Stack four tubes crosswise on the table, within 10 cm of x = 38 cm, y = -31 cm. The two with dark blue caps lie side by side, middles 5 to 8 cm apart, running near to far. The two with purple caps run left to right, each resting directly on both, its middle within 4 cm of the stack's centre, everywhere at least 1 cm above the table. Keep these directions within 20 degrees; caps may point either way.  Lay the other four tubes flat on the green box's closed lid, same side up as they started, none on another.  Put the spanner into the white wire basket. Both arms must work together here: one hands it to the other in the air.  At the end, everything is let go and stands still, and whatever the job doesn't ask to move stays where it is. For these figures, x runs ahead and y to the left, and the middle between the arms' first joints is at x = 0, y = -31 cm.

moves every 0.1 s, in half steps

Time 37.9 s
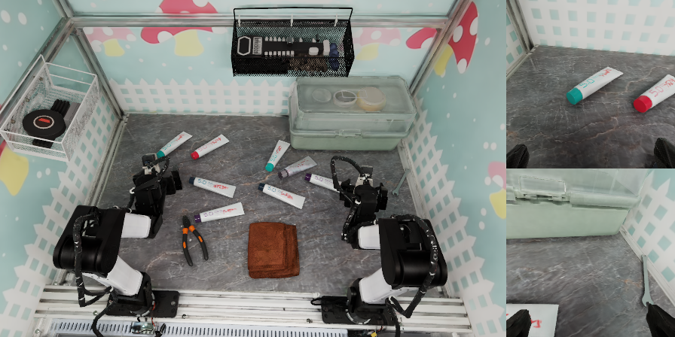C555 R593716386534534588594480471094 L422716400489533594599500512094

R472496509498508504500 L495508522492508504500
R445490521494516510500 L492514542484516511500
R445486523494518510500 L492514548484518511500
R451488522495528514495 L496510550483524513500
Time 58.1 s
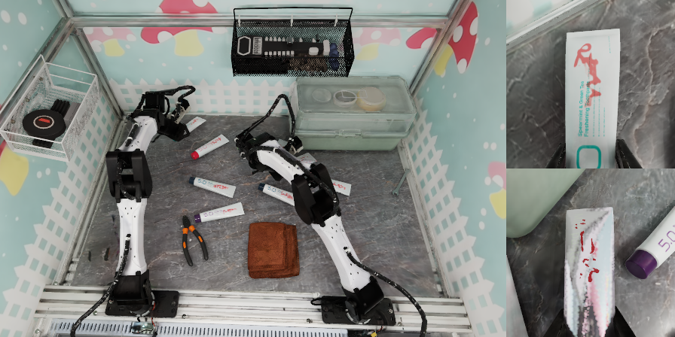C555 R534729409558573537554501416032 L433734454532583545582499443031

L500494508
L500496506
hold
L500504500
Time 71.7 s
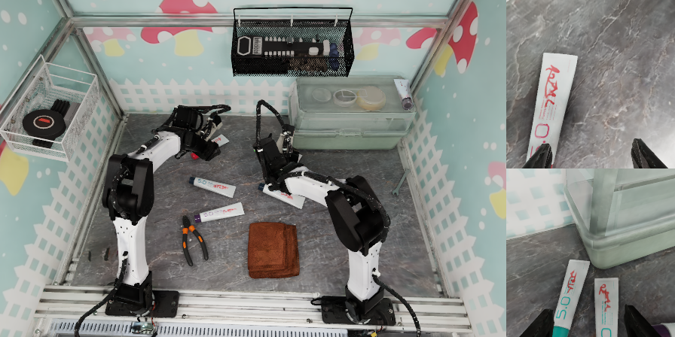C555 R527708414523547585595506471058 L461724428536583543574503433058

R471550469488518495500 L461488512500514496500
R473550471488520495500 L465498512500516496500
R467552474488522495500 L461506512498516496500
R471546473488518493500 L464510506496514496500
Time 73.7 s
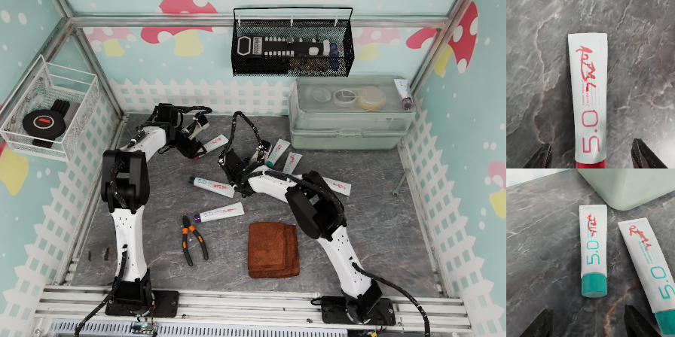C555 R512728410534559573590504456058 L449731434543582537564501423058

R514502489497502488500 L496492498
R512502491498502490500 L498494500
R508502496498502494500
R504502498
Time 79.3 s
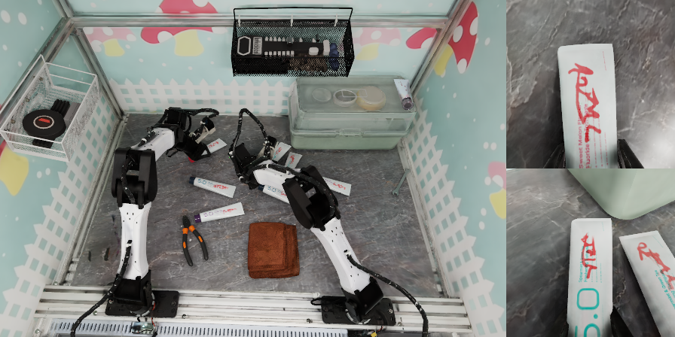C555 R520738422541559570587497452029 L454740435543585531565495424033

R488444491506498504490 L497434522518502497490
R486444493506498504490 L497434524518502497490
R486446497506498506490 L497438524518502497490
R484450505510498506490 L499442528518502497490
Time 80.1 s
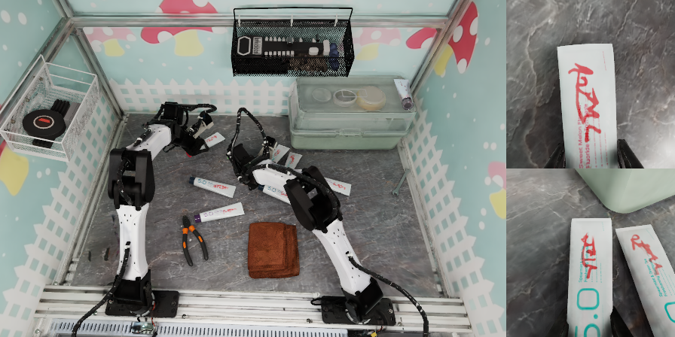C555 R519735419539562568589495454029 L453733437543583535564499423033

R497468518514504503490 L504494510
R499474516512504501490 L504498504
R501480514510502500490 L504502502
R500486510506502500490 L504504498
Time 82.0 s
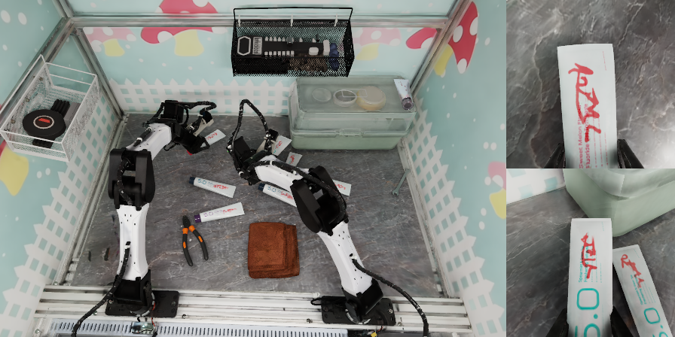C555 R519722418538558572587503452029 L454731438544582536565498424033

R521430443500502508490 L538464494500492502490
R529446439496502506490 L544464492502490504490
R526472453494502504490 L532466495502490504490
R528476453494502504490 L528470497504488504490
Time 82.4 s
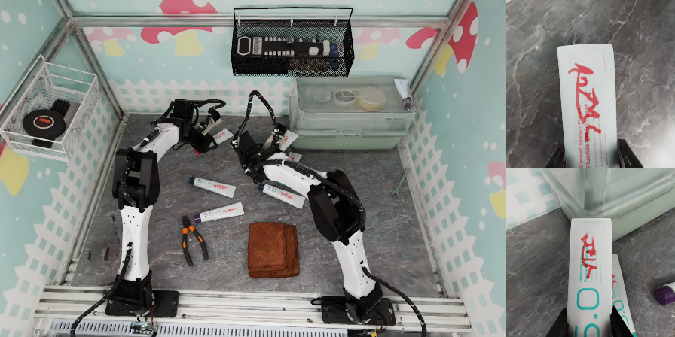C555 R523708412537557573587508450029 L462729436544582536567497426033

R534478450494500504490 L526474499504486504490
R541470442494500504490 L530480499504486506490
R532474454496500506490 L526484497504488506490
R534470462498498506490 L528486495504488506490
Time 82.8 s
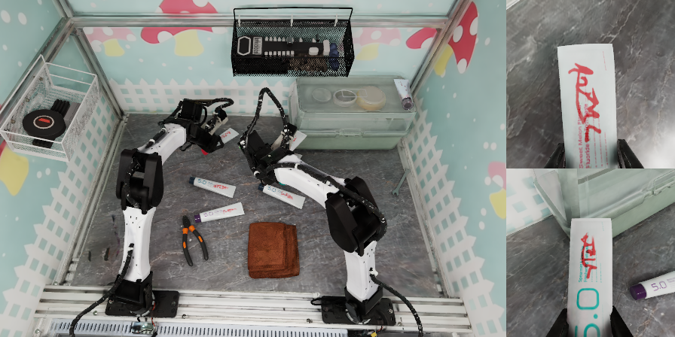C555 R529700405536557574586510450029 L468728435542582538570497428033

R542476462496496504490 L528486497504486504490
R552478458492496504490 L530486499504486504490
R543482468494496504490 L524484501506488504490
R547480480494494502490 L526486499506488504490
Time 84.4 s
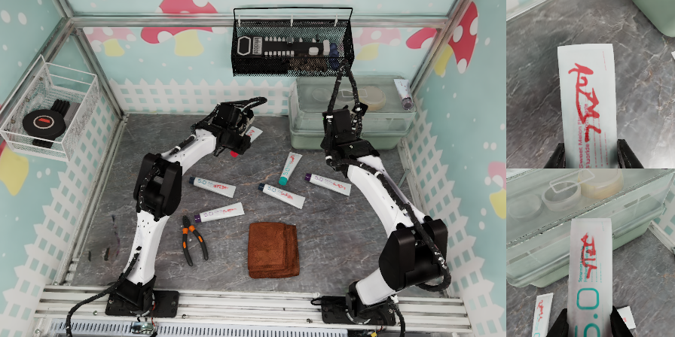C555 R571678403530559575589511456029 L493724432536581546580498441033

R532484549502474502490 L526530501498484508490
R541472558506470502490 L528532503498482508490
R535474556508476502490 L522530499498486508490
R529486561504472500490 L524526501498486508490
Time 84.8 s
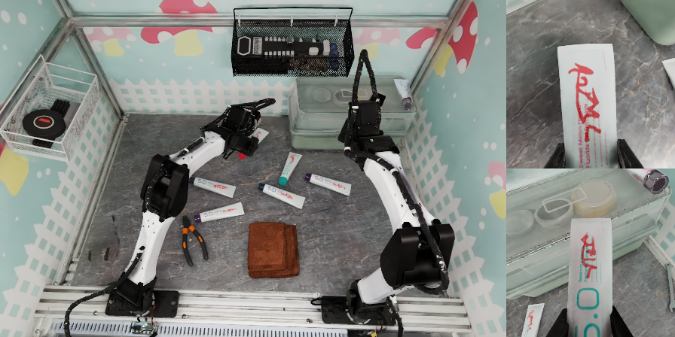C555 R581673406526558577592510462029 L499725431534581547583498444033

R529496569502470500490 L526524501498484508490
R538500576500468500490 L530524503498482508490
R533504565500472500490 L522528499498486510490
R531504567502470500490 L522534497498486510490
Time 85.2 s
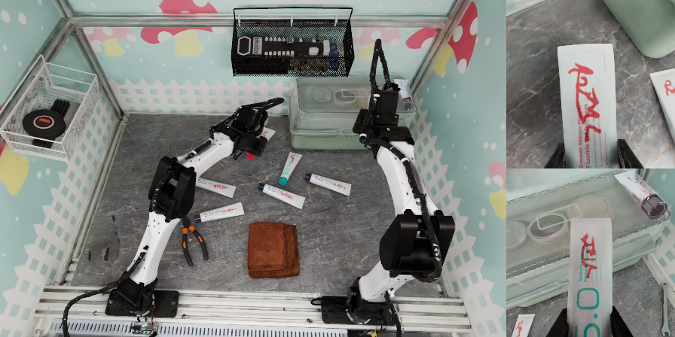C555 R591670413521558578594508468029 L506725430533581549585497447033

R531506569500468500490 L520538497496484510490
R540508578500466498490 L524538499498484510490
R533514565498472500490 L518536499498486510490
R531526563498470498490 L516540497498486510490
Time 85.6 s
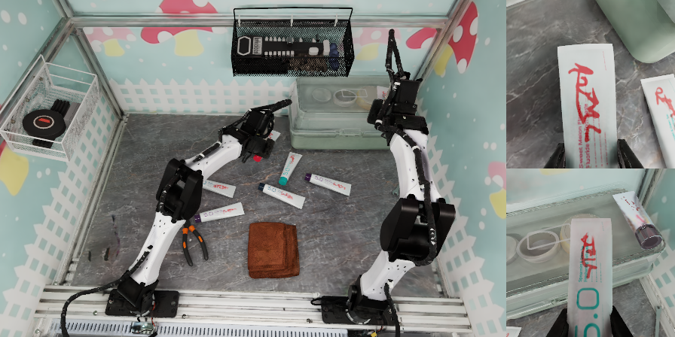C555 R600668422516557580597506476029 L511727429531581550587497451033

R529532567496468500490 L512542499498486510490
R538534578498466498490 L514546501498486510490
R531536567498472500490 L508544502499488512490
R525548567496472500490 L504546500499488512490
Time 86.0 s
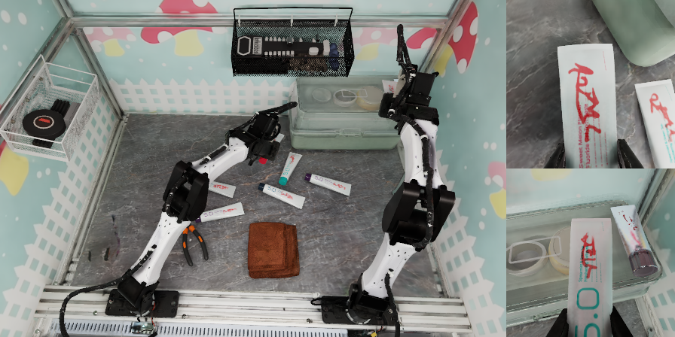C555 R609669430511558581599503484029 L516730429529581550589497454033

R519554571496470500490 L500546500501488512490
R524556583498468500490 L500548500500488510490
R519560567496472500490 L498542502500490510490
R515574561496476502490 L498544506502492510490
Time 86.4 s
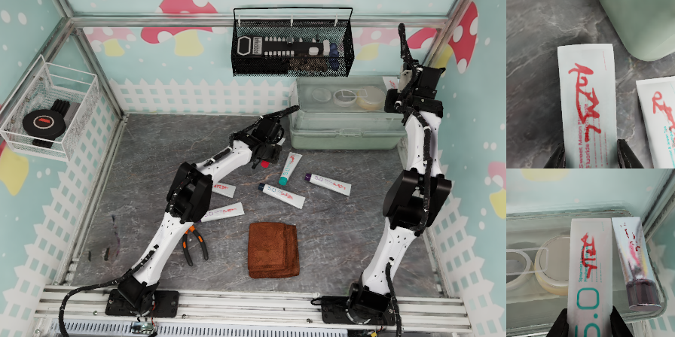C555 R615674440506559581600500493029 L517734428527582550590497456033

R507582564496478504490 L498544508504492508490
R501574564500480504490 L496540508504492508490
R499580562500484506490 L496544508504494508490
R497582556498488506490 L496552506502494510490
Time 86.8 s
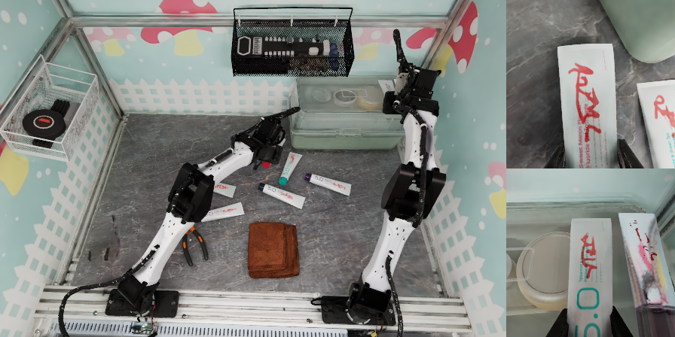C555 R616682446503561579600499497029 L518735428527582551590497457033

R496568546502488506490 L492564504502494510490
R492560536504490506490 L490570502500494510490
R489550525504490506490 L490556500502496510490
R489550521502490506490 L490544502502496510490
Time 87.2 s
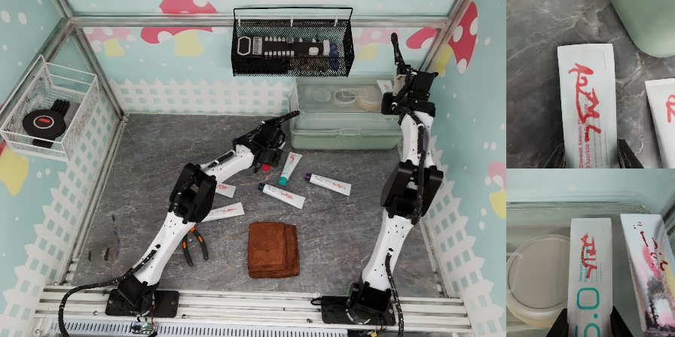C555 R617685450503559581600499497029 L518740428527582551590497457033

R487548517500490506519 L490538502502496510523
R487546513498490506519 L490534502502496510523
R486546511496490506513 L490534502502496510516
R484546511496490508500 L488538499500496510500
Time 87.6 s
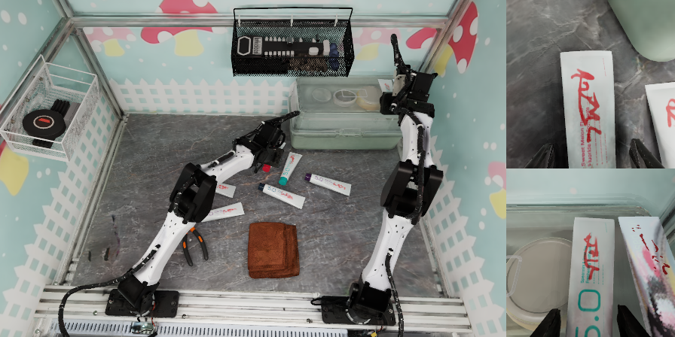C555 R617685450502557582600499498047 L518739429527581552591498458055

R486546509494492506500 L488538497498496510500
R490544506494494506500 L490536494496498510500
R494544504492496504500 L492524494498498506500
R496542500492498504500 L492522494496500504500
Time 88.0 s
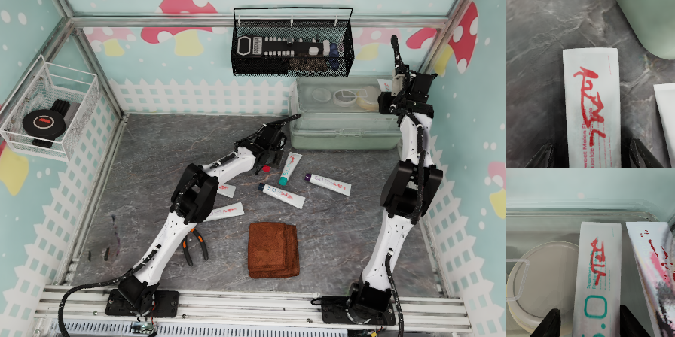C555 R616685452499555583600500501047 L518741430524580554591501459055

R496496492496498502500 L494478496498500500500
R495450482502500500500 L496432498502500496500
R495416474506502498500 L498398494506500494500
R490384466514502495500 L498364492508500492500
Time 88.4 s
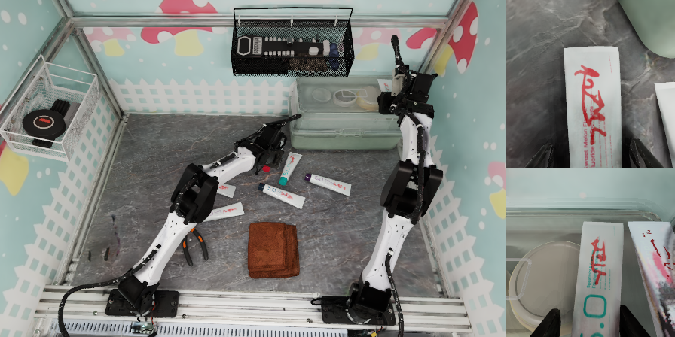C555 R616685451498556583600501502047 L517741429523581554591501459055

R493386470514502493500 L498366496510500492500
R495386474516502493500 L502372504512500489500
R497390480518502493500 L506390508514500489500
R497388484520502493500 L506404510512500489500
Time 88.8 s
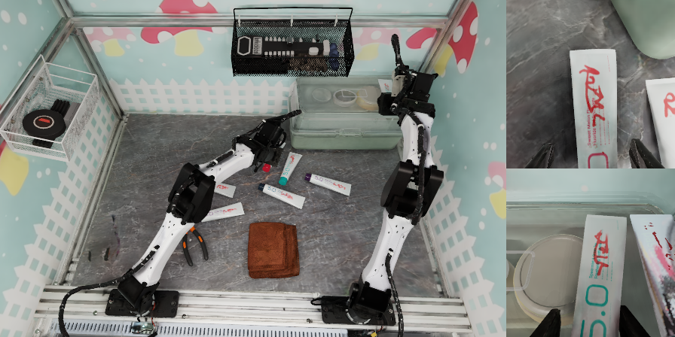C555 R615686450497558581600502502047 L516736428522582553591502459055

R497386486522502493500 L506408510512500489500
R497386486522502493500 L508406510512500489500
R499390488522502493500 L511408512513500487500
R500406492520502493500 L509422512512500489500
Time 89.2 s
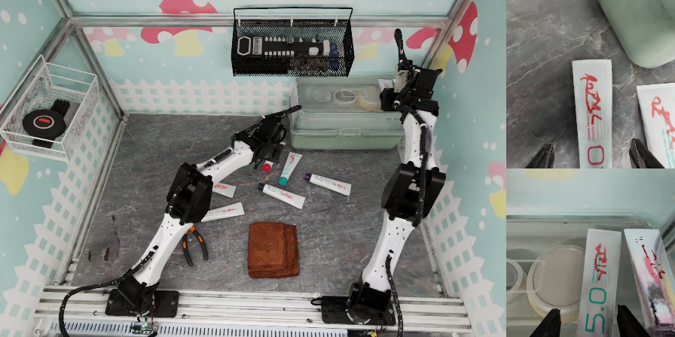C555 R615676448498554584600500502047 L517728429524580555591501459055

R502440496512502495500 L506452508508502492500
R502482500 L504488504
R504514504 L500518498
R504530504 L502526496
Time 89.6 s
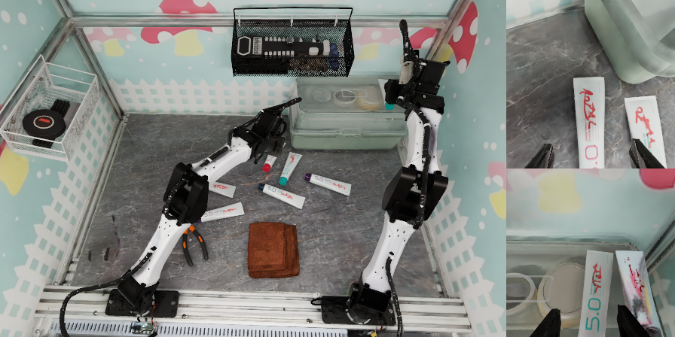C555 R614667448500548587600497502047 L518721430527577558591499459055

R504528504 L500524498
R502528504 L500524498
R502528504 L500524498
R502528504 L500522498
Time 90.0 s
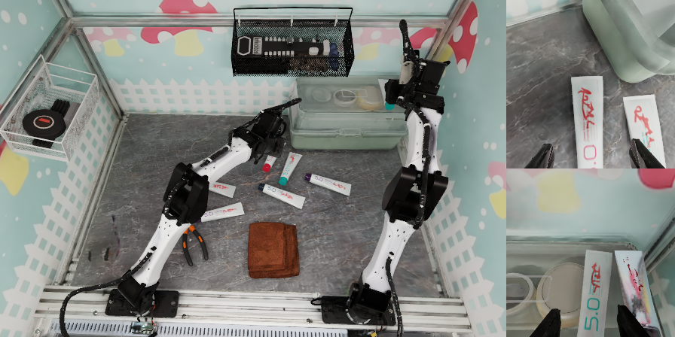C555 R615667448500549587600497501047 L518722429528577558591498458055

R502526504 L500518498
R500526504 L500516500
R500524502 L498516500
R500516502 L498514500
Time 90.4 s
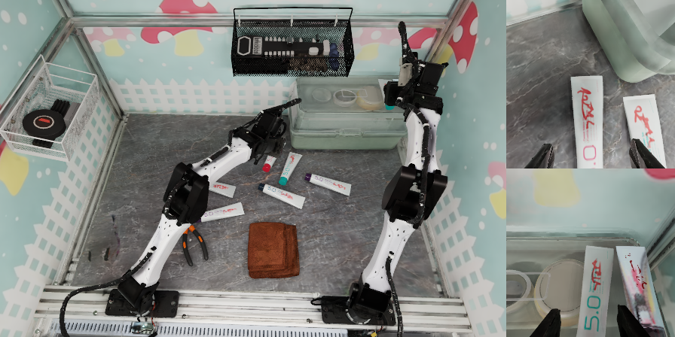C555 R615671448500551586600498501047 L518722429528577558591498458055

R500506500 L498514498
L500512498
R500492500 L500506498
R500492500
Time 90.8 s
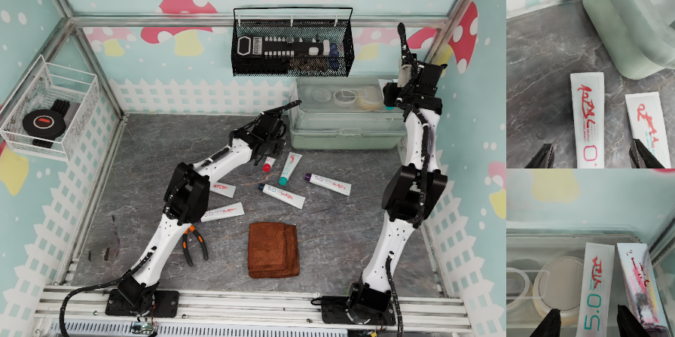C555 R615672448500551586600498501047 L518724429527578557591499458055

R500492500
R500492500
R500492500
R500492500
R500492500
R500492500
R497476478498500502500 L475484489500512502500
R496458456494502502500 L453470478502524506500
R494454450494502504500 L449456476502526504500
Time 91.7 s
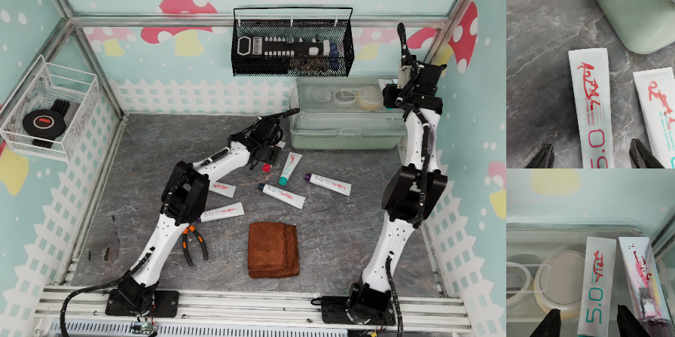C555 R614673446499555584600500501047 L513731424526583550588501453055

R499452428494506504500 L447416488510530498500
R502452408494508504500 L454396494518536493500
R504458408494508502500 L459410488516536493500
R508480412492508504500 L461430482512538497500
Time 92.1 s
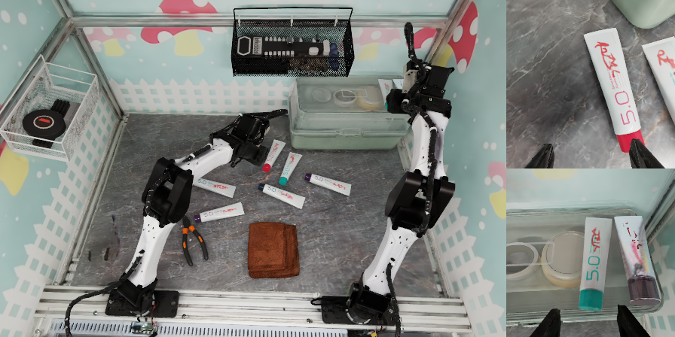C555 R614670435500559581600502498047 L503725422531582547581503441055

R508508416488510505500 L461446480510542500500
R506528424484510507500 L465454476508538502500
R509534426484512507493 L461454476508540502500
R511532425484514505493 L461448476508542502500
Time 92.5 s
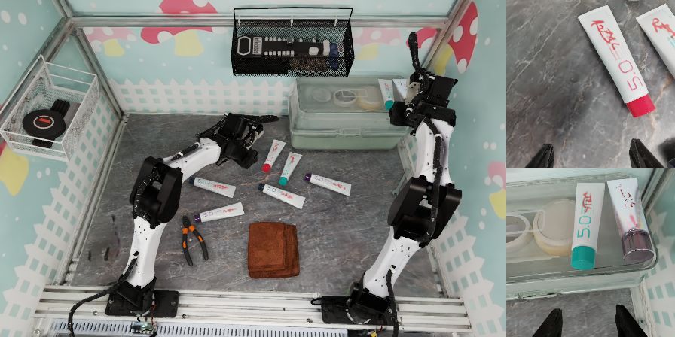C555 R616677425501567574600506493042 L495725419536584541569506428055

R511524429486512505500 L465450476506538502500
R513524429486514503500 L461454470504540504500
R513530427482516505500 L456462464502542508500
R511532433482516505500 L460466464500540506500
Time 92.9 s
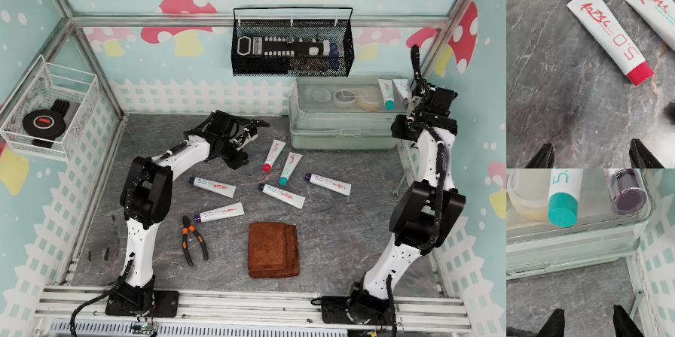C555 R617685416504574567599508485040 L488724417540585535555509417055

R513538433480518505493 L456468462498540508500
R515546431478520505493 L454470458498544508500
R513536437482516505500 L462468462498538506500
R515540439480518505500 L458468460498540508500
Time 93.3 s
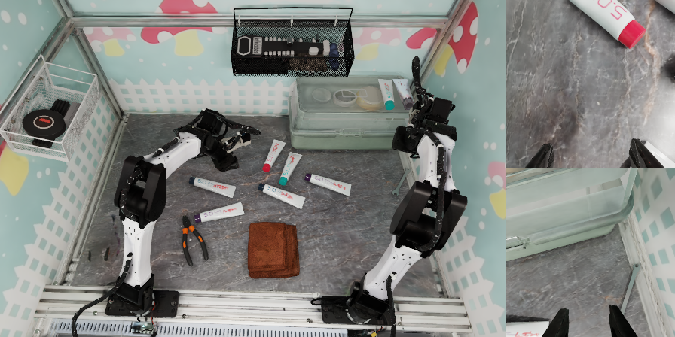C555 R620694408506582557597509476034 L481725414539588526539510408055

R517544439478520505500 L456468456496544510500
R514534447482516503500 L466464462498536506500
R515546445478518505500 L460462464498538506500
R519558445476520507500 L456462464496542508500
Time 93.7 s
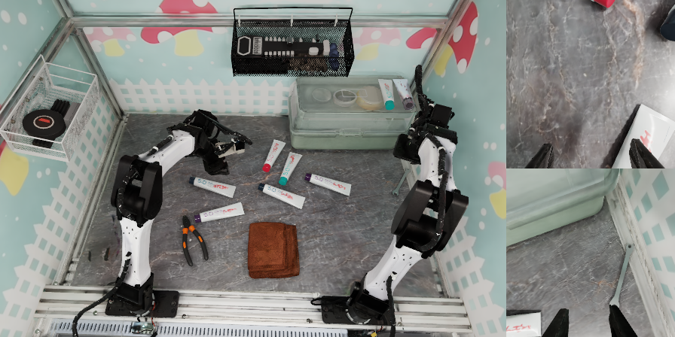C555 R622700403509586550594509468034 L474727409537592516521508403055

R516552453478518505500 L467458470498536504500
R518570453474520507500 L460466468496538506500
R520586453470522509500 L456480458492542508500
R514580457472518509500 L466482462492534506500
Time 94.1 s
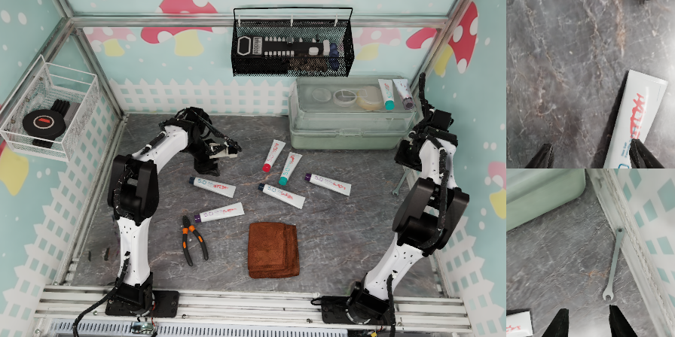C555 R625707399511591541591508459034 L467725407534594509503509400055

R516584457470520509500 L462490462490534508500
R516578459472518509500 L460496460488534509500
R516574463474518507500 L458500462488534511500
R517566469476516507500 L462508466488528511500
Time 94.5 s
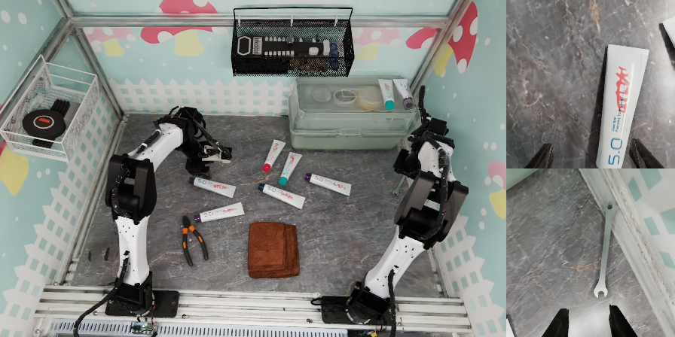C555 R628719395510595529587507450034 L462725404531595503487507401055

R515552477480514505500 L468512467488524511500
R511540483484512503500 L477512471488520509500
R511528487488510503500 L479510473488516507500
R509522488490508502500 L481508477488512507500
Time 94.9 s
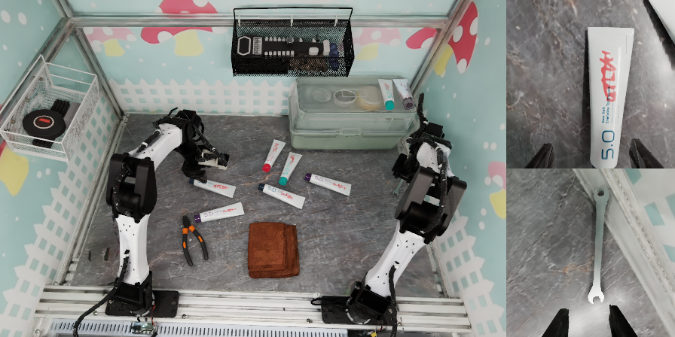C555 R629725394509597523584505446034 L459728402527596498477504403055

R509520488490508502500 L481504479490510504500
R507522486490508502500 L483502479490508504500
R507524486488508503500 L485500479490508504500
R507524484488506503500 L485502479490506504500
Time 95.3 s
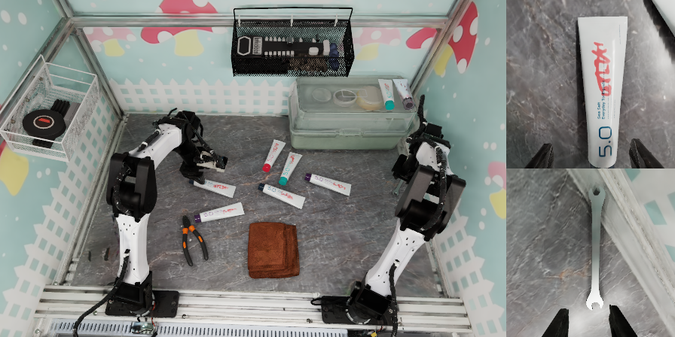C555 R630728395509597521582504443034 L457729401525597496472504404055

R505518486490504502500 L487502479490504504500
R503512484492504500500 L489500480490502502500
R503506484494502500500 L491498480490500502500
R503504484494502500500 L491498480488500501500
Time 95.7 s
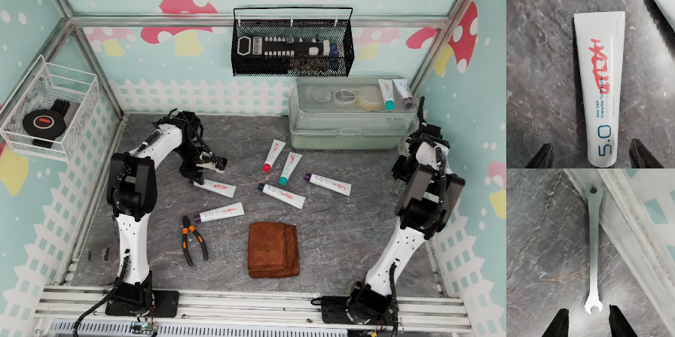C555 R631729395509598519582504442034 L457730401524597496470504405055

R501504486 L491498480488500501500
R501504486 L491496480488498501500
R501504486 L495494484492498500500
R502504490 L500492490
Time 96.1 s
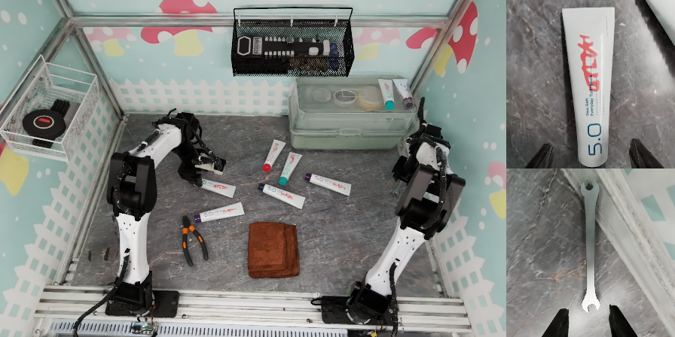C555 R631729394509598518581503442034 L456730399523597492471499404055

R500504492 L502492494
R498502496 L504492498
R498502498 L504494500
L504494502
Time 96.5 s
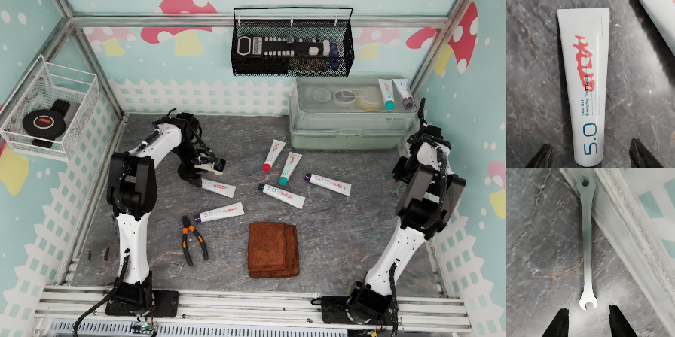C555 R631729393509598517581502441034 L455730399523597491471498404055

L504496502
L504496502
L504496502
L502496502
L502496502
L502496502
L502496502
L502496502
L500496502
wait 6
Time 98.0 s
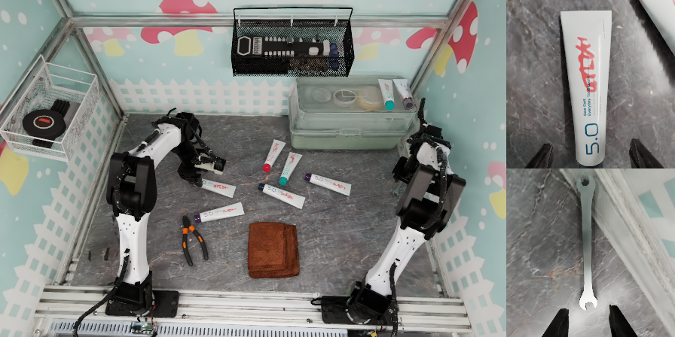C555 R631729393509598517581502441034 L456729399524597492471499404055

hold
hold
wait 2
R500522502 L506522498
R500538502 L512538497
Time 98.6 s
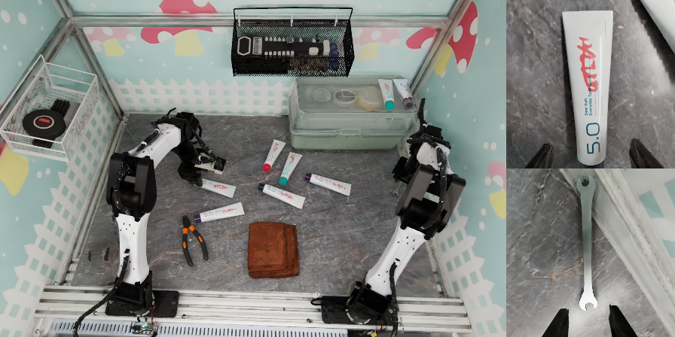C555 R631730393509598517581502441034 L456730399524597492471499404055

R500546502 L512548495
R502544506 L514548497
R505534512 L516544497
R507526514 L514542497
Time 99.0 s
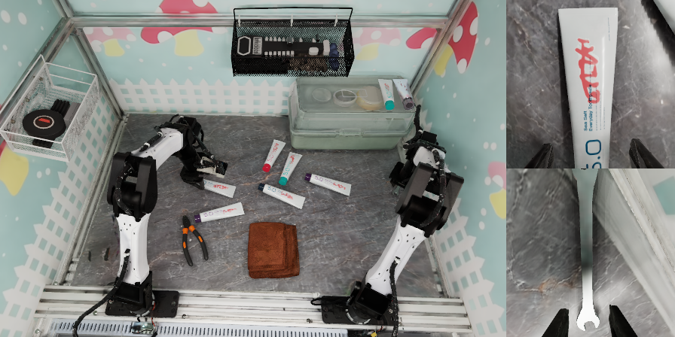C555 R631737393508598515581502441034 L457734399524597493472501404055

R504520510 L512540495
R504518508 L508540496
R502518506 L506542496
R502520504 L506544494494502502500
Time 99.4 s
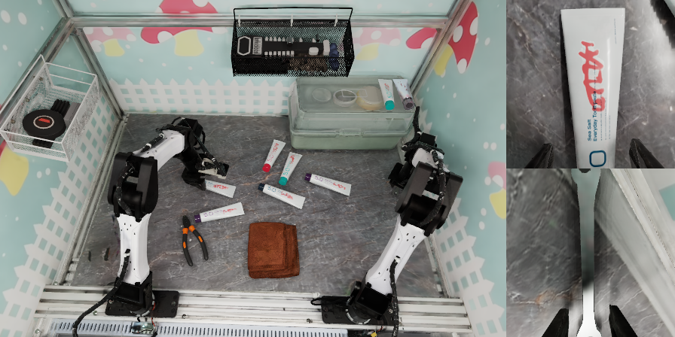C555 R632740394509598516581502441034 L458736399524597495472502404055

R500522502 L506546492492502502500
R500518502 L506546490492502502500
R502518502 L503546488490502502500
R502518502 L501544488490500502500
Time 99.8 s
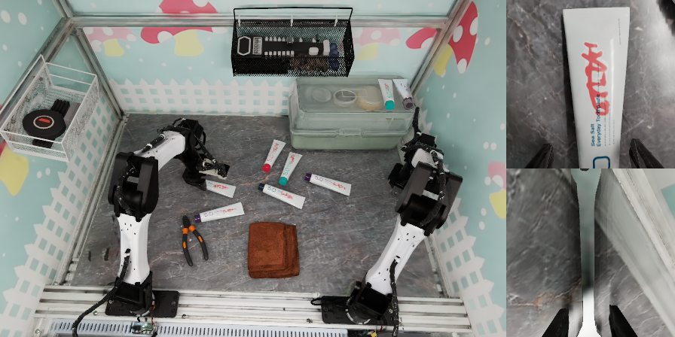C555 R632740394509598516581502441034 L458737400525597496471503404055

R500518502 L501540488490500502500
R500518502 L501538488490500502500
R502518502 L501538486490502502500
R502518502 L501538486490502502500
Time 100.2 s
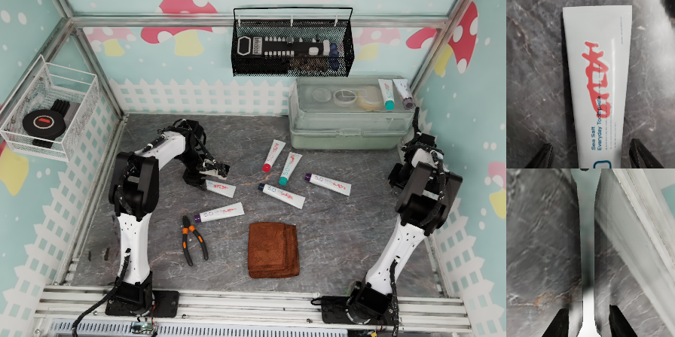C555 R632740394509598516581502441034 L458739399524597495472502404055

R500518502 L501534488490502502500
R500518502 L502520492
R500518502 L500506498
R502518502 L500506498
R500518502 L500506498
R502518502 L500506498
R500518502 L500504498
R500518502 L500504498
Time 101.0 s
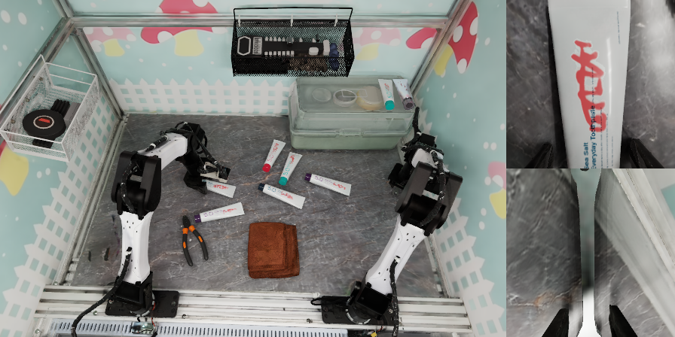C555 R632740394509598516581502441034 L458741398524597492471499404055

R502518502 L500504498
R502518502 L500504498
R500518502 L500504498
R500518502 L500504498
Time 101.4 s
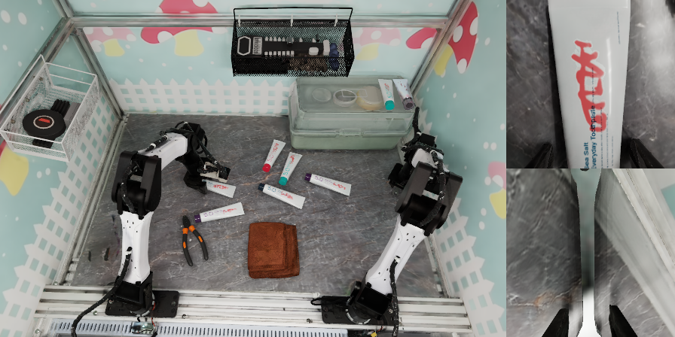C555 R632740394509598516581502441034 L458741398524597492471499404055

R502518502502502500467 L500504498500500500465
R502518502502502500467 L500504498500500500465
R502516498500502500488 L498504492498500502481
R502516496498502498493 L498504492498500502488
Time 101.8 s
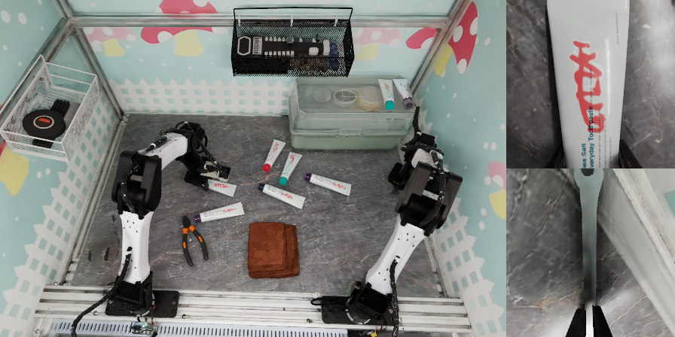C555 R631740394508598518581503442008 L459741399524597493471500404032

R502516496498502498493 L498504490498500502488
R502516496498502498493 L498504492498500502488
R500474494 L494464492
R498434490 L490424494
R498434492 L490426494
R502438498 L492432506
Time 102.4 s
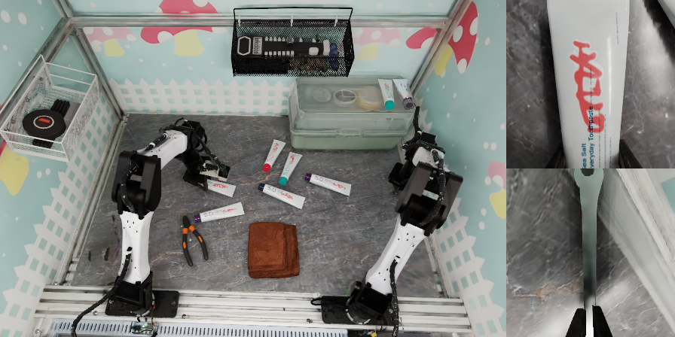C555 R631739393507599514581502441008 L458738397523597489471496404032

R504448504506502496493 L494450508506500500490
R506450506508502496494 L494454510508500500490
R506450510510502494494 L495456516510500498490
R507450512510502494494 L497458518512500497490
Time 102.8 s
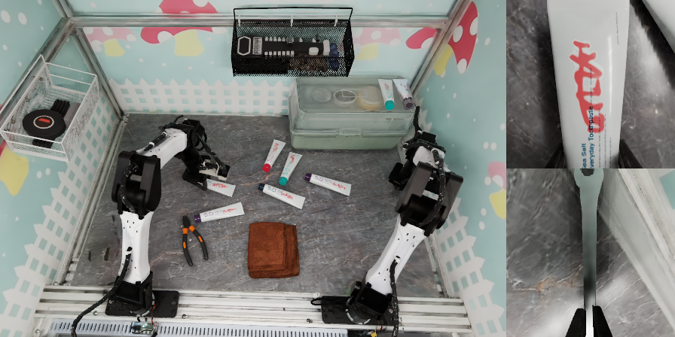C555 R630737392507599513581502441008 L458736397523596487471494405032

R509454514510502494494 L499466514512500499490
R507466512508500496494 L498472510510500500490
R504484506 L498480508506500500490
L498494506
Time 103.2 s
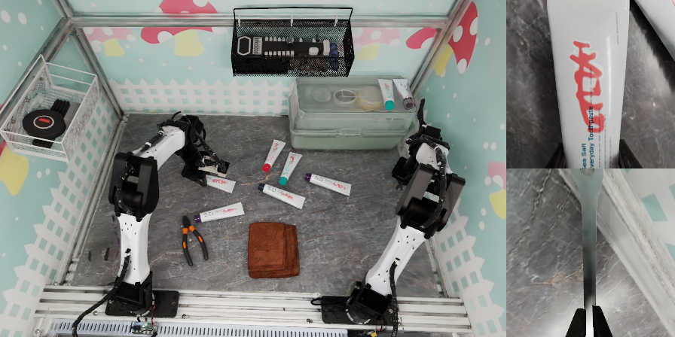C555 R631731394509598517581503441008 L458732398524597491470499404032

R498508496 L498502502
R498508498 L498506500
R498508498 L498506498
R498508498 L498506498
R498508498 L498506498
R500508498 L498506498
R500508498 L498506498
R498508498 L498506498
R498508498 L498506498
R498506498 L500506498
R498506498 L500506498
R498506498 L500506498
R488480501504496496493 L502494500496484504490
R478452505510490494493 L504482500494468508490
